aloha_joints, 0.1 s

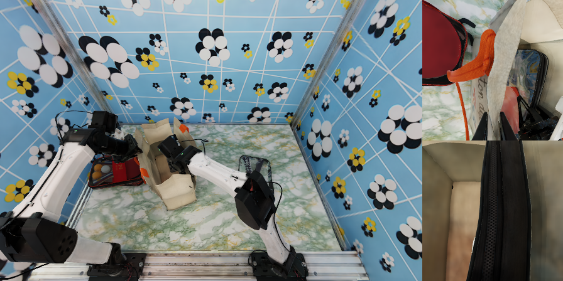R joints 53 124 110 -44 17 24, 378 94 137, 55 22 -80, 38 -93 1, 16. L joints -1 88 88 -64 16 -37, 361 249 230, 42 -28 -86, 42 -78 46, 13. Camera -46 -52 798, 64 0 -77, 0 -100 0
[-0.022, 1.529, 1.544, -1.110, 0.273, -0.646, 0.14, 0.916, 2.157, 1.926, -0.766, 0.302, 0.422, 0.17]

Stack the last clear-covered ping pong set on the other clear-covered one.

[-0.023, 1.530, 1.541, -1.113, 0.270, -0.648, 0.08, 0.920, 2.156, 1.958, -0.791, 0.313, 0.425, 0.00]
